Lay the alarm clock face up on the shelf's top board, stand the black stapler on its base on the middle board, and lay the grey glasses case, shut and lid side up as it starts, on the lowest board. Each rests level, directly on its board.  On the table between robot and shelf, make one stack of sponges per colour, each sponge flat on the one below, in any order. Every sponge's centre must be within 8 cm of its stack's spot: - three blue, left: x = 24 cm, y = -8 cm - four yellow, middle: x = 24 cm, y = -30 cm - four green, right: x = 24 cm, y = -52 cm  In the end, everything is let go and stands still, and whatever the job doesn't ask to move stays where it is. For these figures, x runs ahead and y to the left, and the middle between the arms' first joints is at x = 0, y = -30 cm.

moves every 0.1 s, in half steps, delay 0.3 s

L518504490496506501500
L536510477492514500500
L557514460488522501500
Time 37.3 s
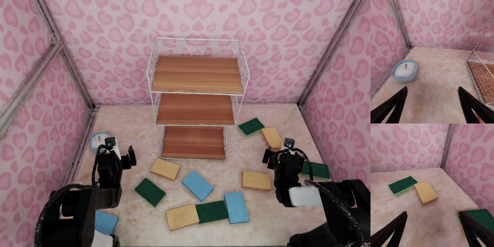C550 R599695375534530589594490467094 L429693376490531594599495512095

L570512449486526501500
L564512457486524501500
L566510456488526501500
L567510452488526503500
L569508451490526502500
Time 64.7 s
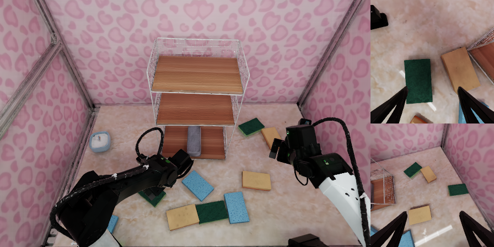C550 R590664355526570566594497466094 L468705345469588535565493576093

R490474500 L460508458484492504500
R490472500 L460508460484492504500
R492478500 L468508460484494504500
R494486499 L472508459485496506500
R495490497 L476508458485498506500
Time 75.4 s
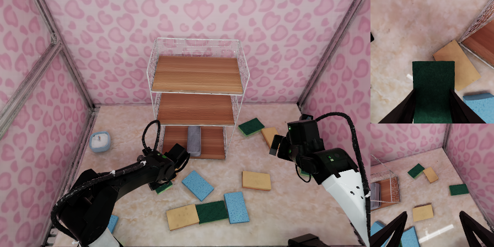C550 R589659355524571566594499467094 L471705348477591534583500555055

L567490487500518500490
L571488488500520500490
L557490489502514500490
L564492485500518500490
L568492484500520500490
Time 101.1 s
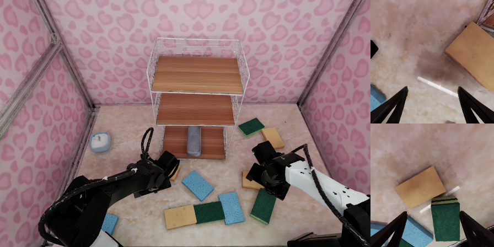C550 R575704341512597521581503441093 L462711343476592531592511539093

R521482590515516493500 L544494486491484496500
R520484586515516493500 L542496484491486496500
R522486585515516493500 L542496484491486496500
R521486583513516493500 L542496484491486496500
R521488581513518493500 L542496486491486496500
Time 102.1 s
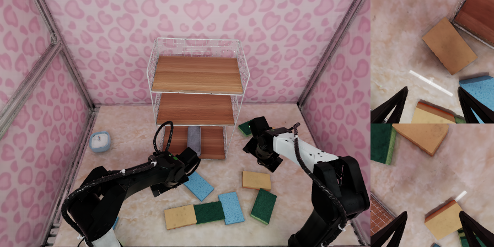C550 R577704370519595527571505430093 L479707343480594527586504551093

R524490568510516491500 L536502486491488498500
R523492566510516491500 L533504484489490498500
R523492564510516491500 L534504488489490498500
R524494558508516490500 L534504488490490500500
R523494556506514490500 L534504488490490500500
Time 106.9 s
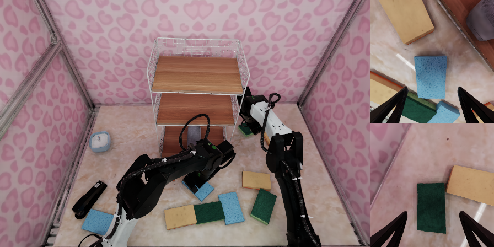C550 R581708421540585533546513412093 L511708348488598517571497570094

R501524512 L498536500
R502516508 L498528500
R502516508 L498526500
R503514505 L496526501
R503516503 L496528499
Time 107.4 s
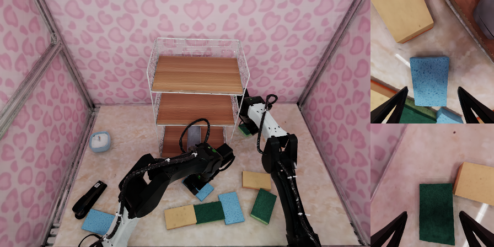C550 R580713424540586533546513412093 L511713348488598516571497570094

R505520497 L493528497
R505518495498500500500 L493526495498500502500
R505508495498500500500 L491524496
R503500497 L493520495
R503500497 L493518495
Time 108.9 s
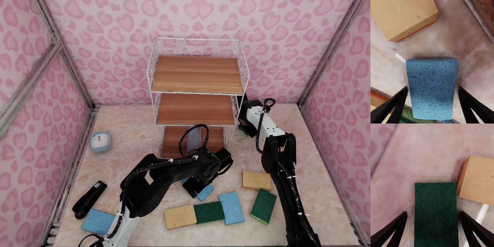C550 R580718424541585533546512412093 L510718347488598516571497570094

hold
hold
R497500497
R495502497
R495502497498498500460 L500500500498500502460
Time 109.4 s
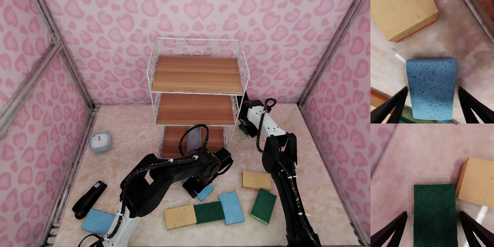C550 R581718424541585532545512412093 L510719347488598516571497570094

R495502497498498500460 L500500500498500502460
R494498501500498502460 L498500500500500502460
R492496502502498500460 L500496502500500500460
R492496502502498500460 L500494502500500500460
R492496502502498500460 L500494502500500500460
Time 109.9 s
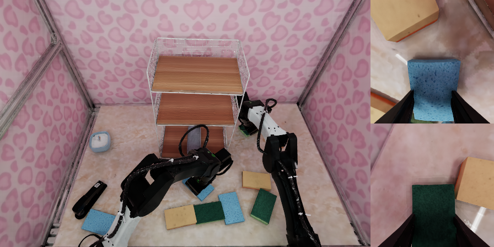C550 R582719424540586531545511411058 L510719347487598516572498570061

R496486501 L498480498500500502490
R498476498500498500490 L495468497498502502490
R501458506506496501490 L492456500500504502490
R501438514513494503490 L490444502502508498490
R506428507515492503490 L480442501505512497490
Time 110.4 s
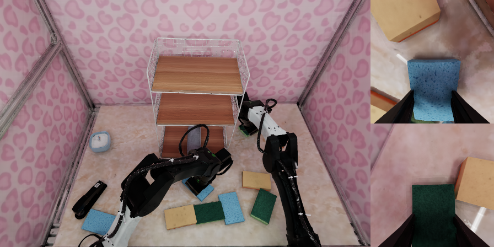C550 R582719424540586531545511412058 L510719346486598515572500570061

R509420502519490502490 L469434501506514492490
R518422479516488500490 L459438501506514492490
R520426463516486500490 L451452501507514494490
R515438476516488498490 L466468502505510497490
R511444475516488498490 L469476501505512497490
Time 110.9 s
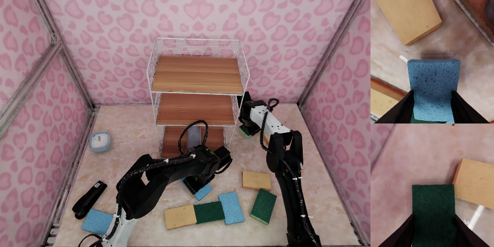C550 R582715420538587532550511414058 L507713345486598515575501566061

R508450472514488499490 L470476505507512494490
R507460470510490500490 L472476504507510494490
R506454464510490500490 L471472507508508492490
R504452462514488499490 L471472509508510492490
R503458470512490499490 L477478507508508492490
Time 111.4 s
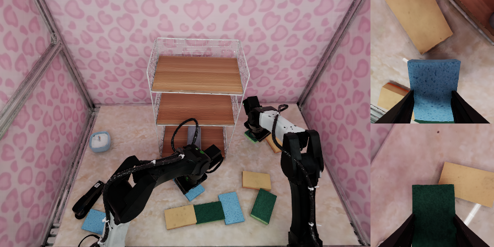C550 R585710407535587534556510418058 L499710343486598514579503561061

R499458467512490499490 L473478508508510492490
R495458468512490499490 L473480506508512492490
R491466445510488498490 L464480504507512494490
R490462441510488498490 L463480507508512492490
R482462447512486499490 L464482506508514492490
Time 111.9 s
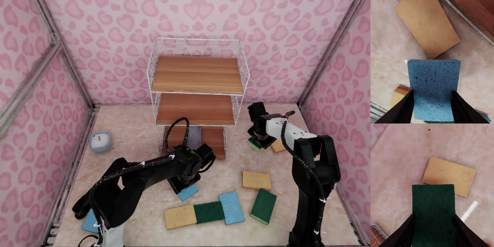C550 R586707396533587536561510421058 L493708343487598515582502557061

R476464450512486499490 L464484506508514492490
R475468452510486500490 L466486506508514492490
R477472452508488500490 L469488507508514492490
R477474454508488500490 L468488505508514492490
R479476454508488500490 L471488507508512492490
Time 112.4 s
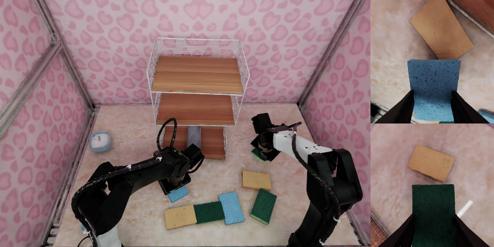C550 R585705380530588538566509426058 L484708341487598516585503552061

R479478454508488500490 L473490506508512492490
R481480453508488500490 L473492506508512492490
R481482455508488500490 L473494506506514492490
R482484457508490500490 L475494506506512490490
R482484459508490498490 L477492505508512490490
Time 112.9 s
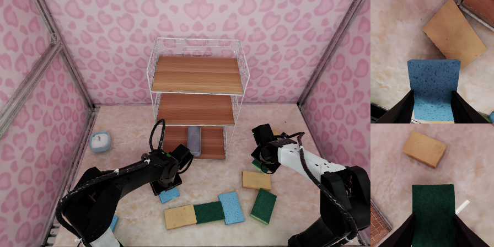C550 R582703366527588539571509431058 L476708340488598516588503547061

R482486459506490499490 L476494503508512490490
R486486458506492499490 L479494505508514490490
R490488455506492499490 L479494507508512492490
R492490455503494497490 L479496507508512492490
R492490457503494497490 L481496506508512492490
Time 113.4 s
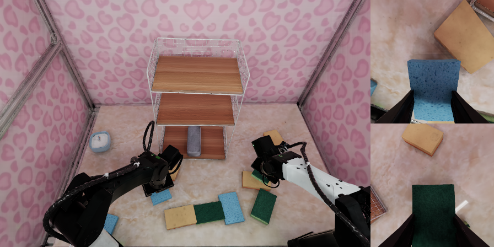C550 R579702355524587542577510436058 L469709339489598516591504542061

R493490459503496497490 L481496506508512490490
R495492458503496497490 L481496506508512490490
R496492458 L481496508510512491490
R497492460505498497490 L483496508510512491490
R499492461505498495490 L483498508510512491490
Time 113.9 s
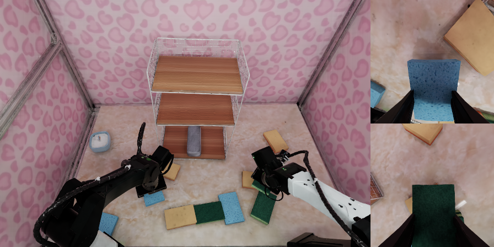C550 R577702345520588544581511442058 L463710338490598516593504537061

R502492465505498495490 L484498510510510491490
R503492467505500495490 L486498509510510491490
R503492467505500495490 L486498511510510491490
R503494469505500495490 L488500511510510491490
R505494470507502494490 L487500513512510491490
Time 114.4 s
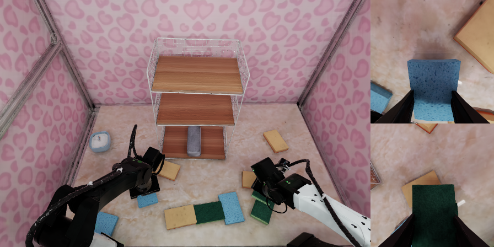C550 R575702336517588545584511447058 L457712337491598516595504532061

R504496472507502494490 L491504514512508491490
R502496475507502494490 L493504516514506491490
R500498484510502498490 L498506517514506491490
R498502490512502499490 L500508518514504491490
R499506496512502497490 L502508518512502491490
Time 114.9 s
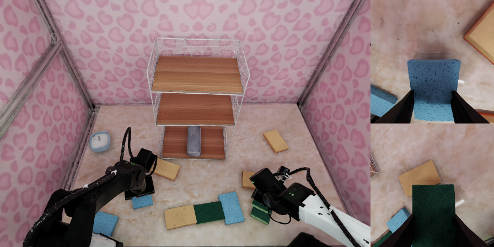C550 R573703329514588546586512450058 L452714336492598516596503529061

R498506502510502498490 L504508518513502493490
R498504511512504497490 L506508515511502493490
R503502512510504498490 L505510511509502494490
R504502509509504496490 L504510509507500494490
R506504509507504496490 L504512507505500495490
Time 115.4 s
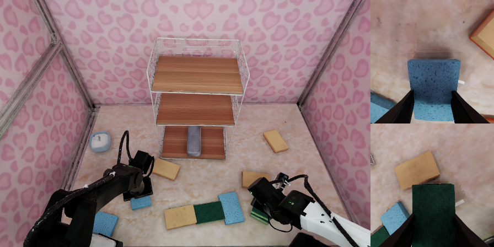C550 R572707325513588546587512453058 L451716337493598518596502528061

R506500509507504496490 L503510505505500495490
R505496511507504496490 L504506507505500495490
R503492512507504496490 L504502509507500494490
R503492514507504496490 L504502509507500494490
R503492512507504496490 L504502509507500494490
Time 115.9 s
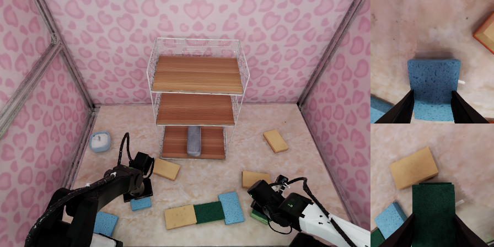C550 R573709324513588546587511453058 L451718336493598517596502527061

R503490512509504496490 L504502509507500494490
R503490512507502496490 L504500509507500494490
R500492510506502499490 L504496509505500497490
R499494506 L504496507
R499494504 L503494505
R498496502 L503496503
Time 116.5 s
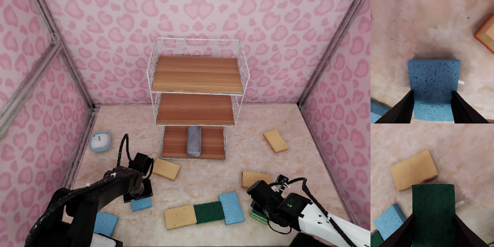C550 R573709324515587548587511452058 L451719337494598518596500528061

R497496503 L502496502
R497496503 L502496500
R497496503
R497496503
R497496503
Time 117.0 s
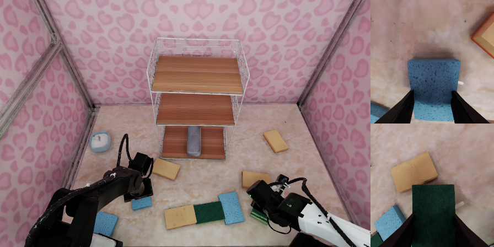C550 R573709325516586548587511452058 L451719337495598520596499528061

R497498503
R498498500
hold
hold
R500498498500500500537 L498498498500500500534
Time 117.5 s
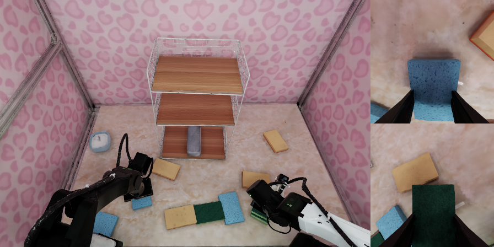C550 R573708325516586549587512452058 L451718337495598520596499528061

R500498498500500500537 L498496498500500500534
R503490493497498497531 L497490497498500500528
R508484488495498495500 L496488491496500501500
R505474487493492495500 L496482491494500501500
R503470485491486496500 L496474493
R492472481489476496500 L497468497498496500500
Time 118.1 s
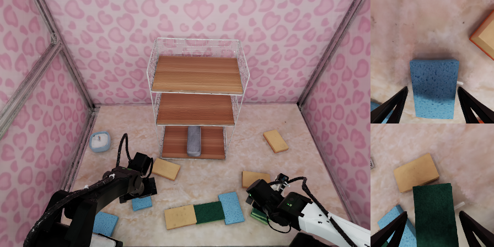C550 R573707326516586549587512452093 L451718337495598520596499528093

R483476479487468497500 L496466499500492500500
R472482476485458499500 L489472496500488500500
R463486474484450500500 L484476493500484500500
R453488474484444502500 L477480489500480500500
R447488475484440502500 L475482487502476500500
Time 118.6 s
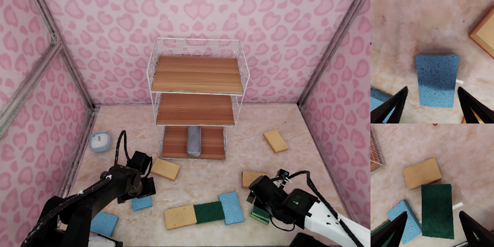C550 R571700325512586549591511459093 L451714335494598518596500529093

R443492476484438502500 L472484484502474502500
R439494477484438502500 L469490480500472502500
R435500476484438500500 L466496475497472503500
R431504477485436497500 L462502470495472503500
R428506480485436497500 L462502470495472503500
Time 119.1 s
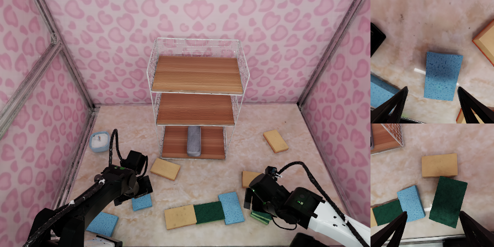C550 R563696323497589545599510488093 L448710334494598520592498539093

R424506483487438499500 L464500469497474503500
R421506485488438501500 L465500471497474505500
R419506486488438501500 L467502471497474505500
R421508485487440499500 L467504473495474503500
R422508483489440498500 L465504473495474503500
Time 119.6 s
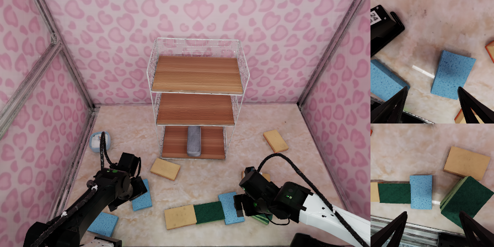C550 R553697320487593533597506522093 L442708330491598518584497553093

R424508483489442498500 L467502473497476503500
R429510484489442498500 L469502472497476503500
R431510485489444496500 L469502472497476503500
R433510485489446496500 L469504472495476503500
R434510482489446496500 L469506472495478503500
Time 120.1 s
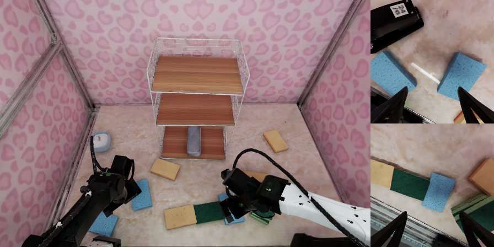C550 R540699319482596522585504553093 L438708326489598517576497565093

R438510479488448494500 L471504472495478505500
R442512478488448494500 L471504474495478505500
R448514477488450492500 L471504474495478503500
R453516476490452490500 L469504474495478503500
R455516475490452490500 L471504472495480503500
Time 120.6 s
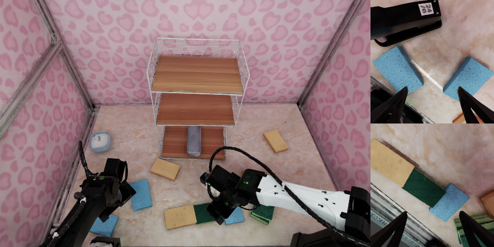C550 R527700319482598513566502575093 L433707323487598516567497575093

R457516475490454490500 L473504473495480503500
R460516476488454491500 L475504473495480503500
R462516476489456488500 L475506473495480503500
R463516474489456488500 L475506473495482503500
R467516473489458488500 L476506475495482503500
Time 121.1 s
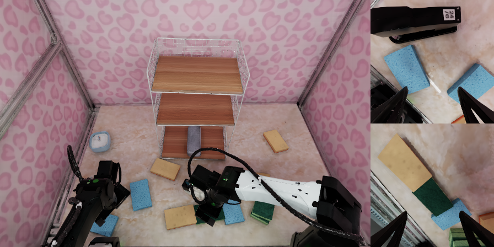C550 R517702319485599508544500590093 L429707320485598514557497582093

R469518472489458488500 L476504475495482503500
R471518474489460488500 L476504475495482503500
R471518474489460488500 L476504475497482503500
R473518473491462488500 L476506475494482501500
R476518475491462488500 L478506476494482501500
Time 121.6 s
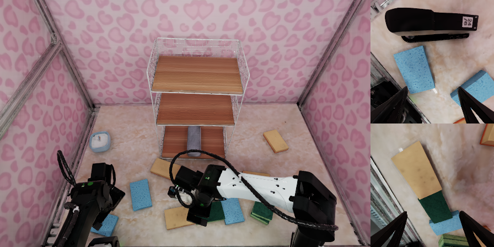C550 R508703318489599504522498597093 L425706317483598512547497588093

R478520476491464488500 L480506476494484501500
R479520478493464485500 L482506477494486501500
R481520478493466485500 L480506476494484501500
R482520477493466487500 L482506477494486501500
R495518479493474487500 L487506480494490501500
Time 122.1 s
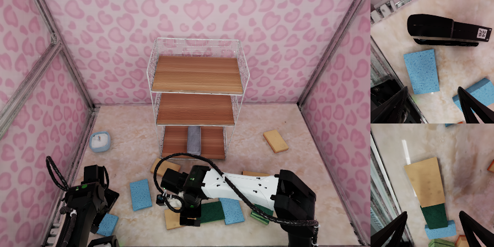C550 R500704317492600502502498600093 L421706314482598510538497593093

R498516482493478489500 L490506482496492501500
R498516482493482489500 L488506482496490501500
R494518483493482489500 L488506482494490501500
R498518482494484491500 L491506486494494501500
R500520482494486491500 L493506485494494501500
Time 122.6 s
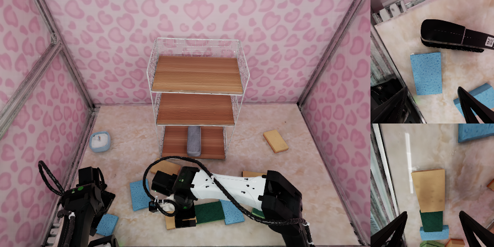C550 R495705316495600502487498599093 L419706312481598509531497595093

R500518482494488491500 L490506484494492501500
R494518483494488493500 L488506484494492501500
R498518484492490494500 L491506486494494501500
R505518485492492494500 L493506487494496501500
R509516484492494494500 L495506489
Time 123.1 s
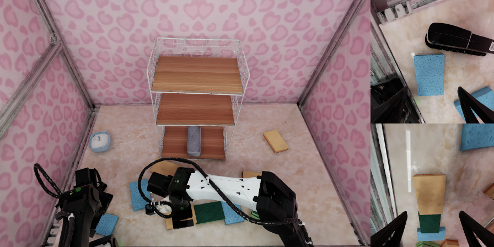C550 R492705316496600503481497598093 L417706311481598508527497596093

R509516484492496494500 L497506488
R509516484492496494500 L497506488
R509516484492496494500 L495506489
R509516486492496494500 L496506491
R508512488494498493500 L496504493
R504506491495498497500 L499502496
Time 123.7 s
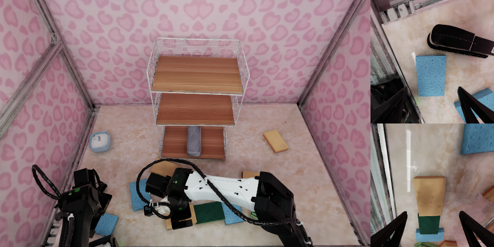C550 R491706316496600503479497598093 L417706311480598508525497597093

R503502493
R499498496
hold
hold
hold
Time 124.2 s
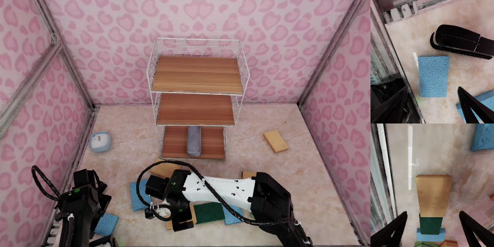C550 R492708315500600501477499597093 L416707310480598506524499597093

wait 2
R497506503 L499508504502500500500
R495516505501504504500 L498516509504502501500
R493524506 L497524513506502501500
R493532506 L496526517509502502500
R494532508 L494524520509500502500
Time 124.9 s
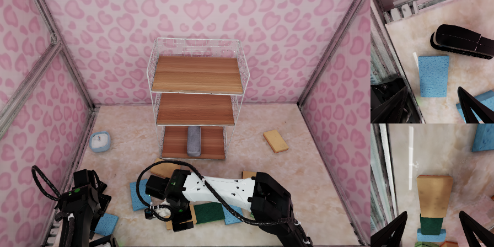C550 R492708314499600500477500597093 L416707309480598506524499597093

R495536507 L494522520509500502500
R501540506 L496522517509500502500
R503542505 L495522515509500502500
R503538505 L497522513506502501500
R501536506 L497518515506502501500
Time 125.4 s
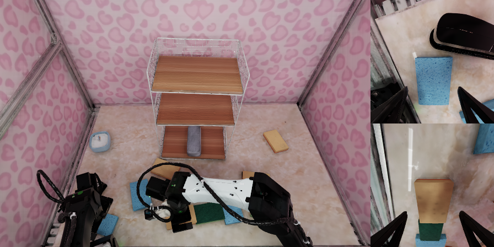C550 R491711314497600500477499597093 L416713309480598506524499597093

R501530506 L497514513
R505530503 L498512509504500501500
R507528503499504496500 L499512506502500500500
R509528502499504494500 L500512502
R507522505499504496500 L500508502
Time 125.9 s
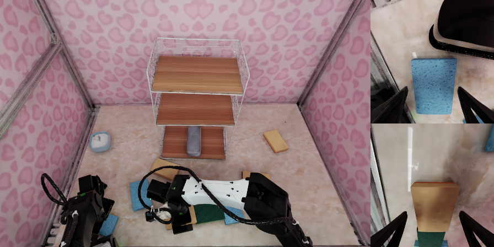C550 R491715314497600500477499597093 L416717309480598505524500597093

R505518505 L499504504
R505514505 L498500509
R505514505 L498498511
R507514505 L498498509
R507514505 L498498509
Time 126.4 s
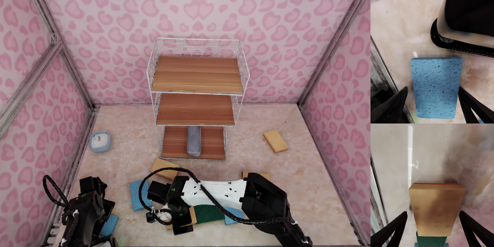C550 R492717314498600500477500597093 L417719308481598504524501597093

R505512503 L500500508
R502508502 L499500506
R500504502
hold
hold
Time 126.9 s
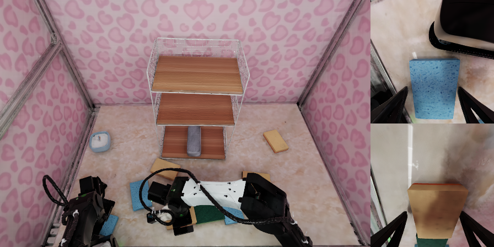C550 R492719314499600500477500597093 L417719309480598505524500597093

hold
hold
hold
hold
R500500502500500500460 L502500500500500498460
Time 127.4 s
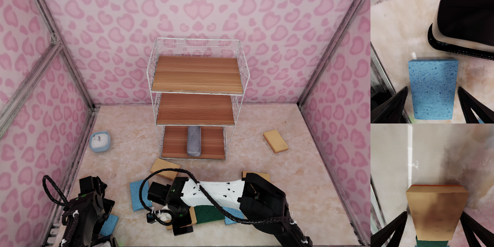C550 R492719314499600500478500597093 L416719310480598506524499597093

R500500502500500500460 L502500500500500500460
R500500500500500500460 L500500500500500500460
R500500500500500500460 L500500498498500500460
R500500500502500500460 L500500498498500500460
R500500500500500500460 L500500500498500500460
R506488499500500498490 L504488491496500499490
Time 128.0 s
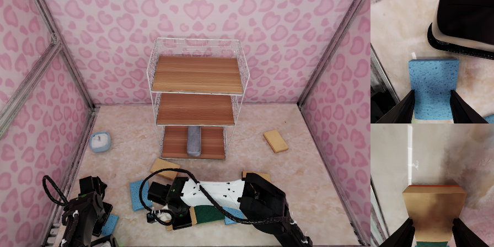C550 R492719314499600500478500597057 L417719310480598506524499597059

R512476497499498494490 L507476484491500498490
R511460502499492496490 L508460492493504497490
R508444506500486498490 L508446506498506500490
R504442518502476502490 L516450525502514502490
R504446526503468503490 L526458533504522501490
R510452535503460503490 L537470535502528502490
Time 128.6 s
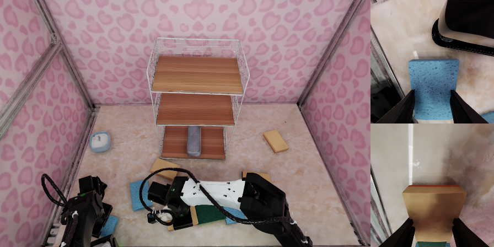C550 R493718314501600499477502597057 L417716308481598504525501597059

R511452540503454503490 L540476538502532502490
R513454546503450505490 L542480540500534502490
R513456546503448505490 L542480540500534502490
R513460546503448505490 L542480540502534502490
R512458544503448505490 L540480540504534501490
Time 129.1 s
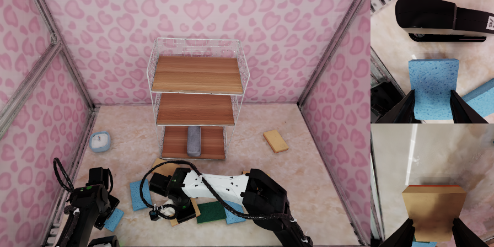C550 R495714319502600498461503592057 L424710315482598510543499590059

R510460543503448505490 L538482542504534501490
R511462540503450503490 L539482544504536501490
R513464538503450503490 L540482548506536501490
R513468538503452503490 L540484548506538501490
R515474538502452502490 L540486548506538499490
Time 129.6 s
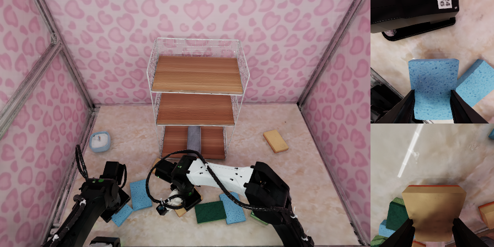C550 R498712328501600498438502578057 L432709320485598512563500578060

R513476538502452502490 L540488548506538499490
R510480537502450502490 L540488548506538499490
R510488535502450502490 L542490548506538499490
R513500532502450500490 L541490546506536499490
R513506530502452500490 L541492546506536499490
